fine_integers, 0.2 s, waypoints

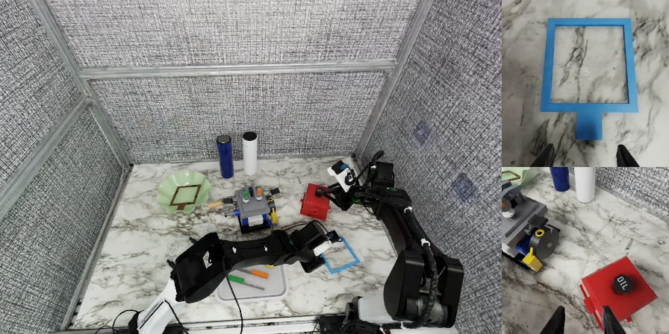R 371 -285 214, 61 53 -58, 64 -77 -2, 29. L 211 -235 54, 18 -58 -79, -95 -30 1, 48. Camera -124 6 885, 68 -3 -73, -5 -100 -1
37119,-28472,21440,-23884,-8579,-12123,2902,21134,-23524,5414,21451,-15685,7214,4768

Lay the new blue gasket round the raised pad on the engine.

37136,-28476,21477,-23882,-8584,-12136,2866,21081,-24249,4988,21460,-15633,7455,4812
